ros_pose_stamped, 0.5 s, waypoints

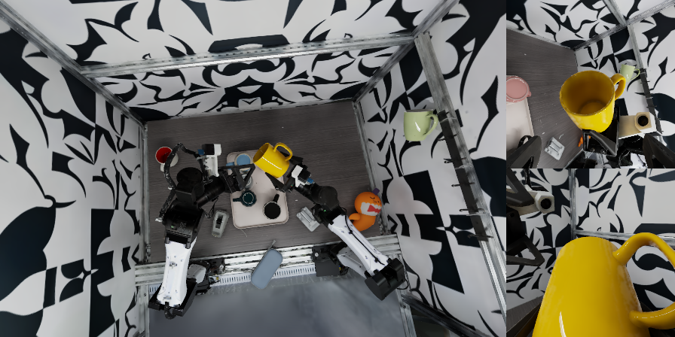R 373 -42 382, 66 74 17, 74 -67 4, 81. L 362 65 439, 46 -81 -37, -21 -51 84, 93. Camera 232 55 1088, 19 -3 -98, -12 -99 1
right_pose: {position: {x: 0.3729, y: -0.0415, z: 0.3825}, orientation: {x: -0.583, y: -0.276, z: -0.704, w: 0.298}}
right_gripper: {position: 0.0814}
left_pose: {position: {x: 0.3619, y: 0.0653, z: 0.4389}, orientation: {x: 0.827, y: 0.029, z: 0.263, w: 0.496}}
left_gripper: {position: 0.0934}

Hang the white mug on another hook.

right_pose: {position: {x: 0.3403, y: -0.2406, z: 0.3809}, orientation: {x: -0.625, y: -0.203, z: -0.753, w: 0.038}}
right_gripper: {position: 0.0629}
left_pose: {position: {x: 0.3866, y: 0.2491, z: 0.3131}, orientation: {x: 0.859, y: 0.023, z: 0.414, w: 0.300}}
left_gripper: {position: 0.0938}
